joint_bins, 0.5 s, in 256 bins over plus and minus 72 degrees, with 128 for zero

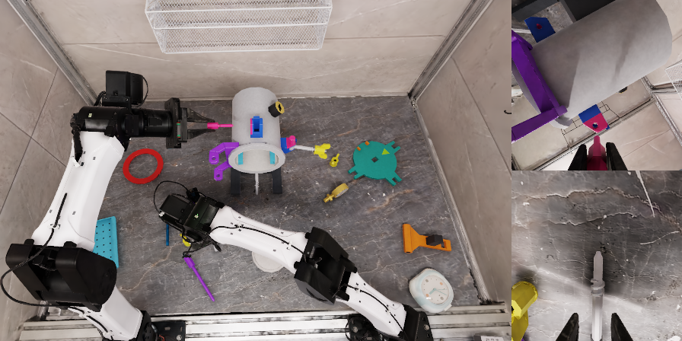R joints 64 142 126 -65 7 40, 250 149 36, 17 8 -98, 38 -92 -1, 27. L joints -5 106 105 -53 57 -97, 425 123 299, 24 -87 -44, 87 -1 50, 13. Camera 33 30 838, 45 -2 -89, -4 -100 0

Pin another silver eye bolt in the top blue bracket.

128 129 125 130 128 128 75 128 128 128 128 128 128 0
